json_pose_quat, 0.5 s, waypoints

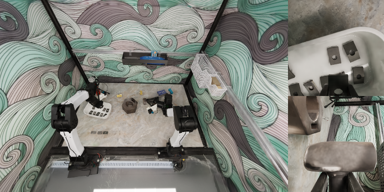R 384 -179 155, 55 82 -19, 15 12 98, 20. L 411 237 89, 15 -14 -98, -58 -82 3, 22. Camera -146 -61 882, 62 -10 -77, -12 -99 3
{"right": {"position": [0.384, -0.179, 0.155], "rotation": [0.168, 0.245, 0.730, 0.615], "gripper": 0.020}, "left": {"position": [0.411, 0.237, 0.089], "rotation": [0.046, 0.948, -0.300, 0.094], "gripper": 0.022}}

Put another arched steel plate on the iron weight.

{"right": {"gripper": 0.000}, "left": {"position": [0.395, 0.040, 0.109], "rotation": [0.050, 0.916, -0.379, 0.118], "gripper": 0.011}}
